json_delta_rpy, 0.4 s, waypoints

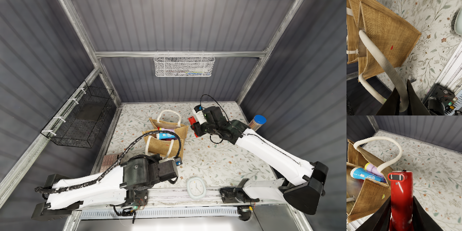R 314 -70 247, 58 40 -71, 48 -87 -11, 35. L 130 130 214, 56 -9 -82, -81 -25 -53, 10. Camera -51 61 796, 63 -1 -78, -2 -100 0

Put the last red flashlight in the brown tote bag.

{"right": {"position": {"x": -5.6, "y": 121.1, "z": 49.9}, "rotation": {"roll": 7.5, "pitch": -5.0, "yaw": 11.0}, "grip": 0.00}, "left": {"position": {"x": 1.8, "y": -1.7, "z": 1.8}, "rotation": {"roll": -0.4, "pitch": -0.7, "yaw": -0.1}, "grip": 0.00}}
